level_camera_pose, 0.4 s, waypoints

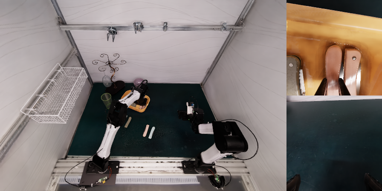R 339 813 508, -17 50 85, 99 10 14, 94. L -10 849 603, 8 96 25, 96 0 -29, 19. Camera 872, 1 77 64, 100 -1 0
R585703377483550585599510514094 L497712401508596525596500471019

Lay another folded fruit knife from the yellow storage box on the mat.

L497708401508597524596500471012
